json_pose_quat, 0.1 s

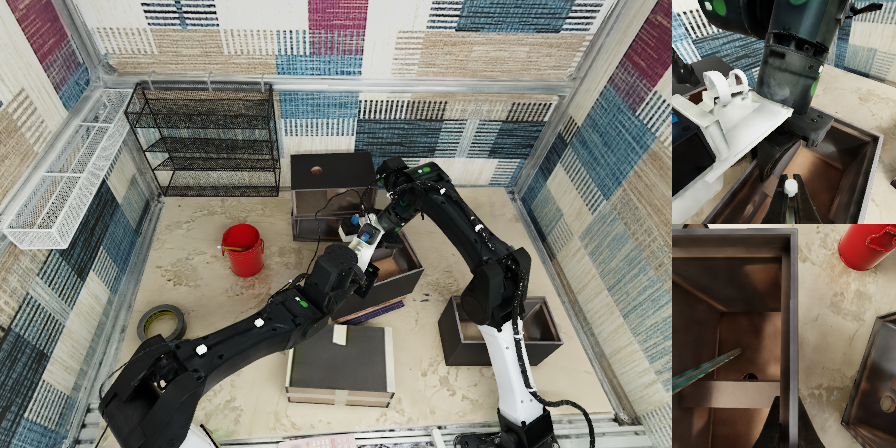R 407 -31 161, -9 55 -83, 95 30 10, 9. L 343 -31 226, 75 -57 -34, -63 -77 -10, 4. Camera -118 92 888, 64 -7 -77, -7 -100 3
{"right": {"position": [0.407, -0.031, 0.161], "rotation": [0.203, -0.555, -0.780, -0.207], "gripper": 0.009}, "left": {"position": [0.343, -0.031, 0.226], "rotation": [0.156, 0.760, -0.303, 0.553], "gripper": 0.004}}

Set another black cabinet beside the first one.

{"right": {"position": [0.407, -0.031, 0.164], "rotation": [0.208, -0.551, -0.779, -0.214], "gripper": 0.000}, "left": {"position": [0.338, -0.026, 0.195], "rotation": [0.140, 0.783, -0.316, 0.517], "gripper": 0.000}}
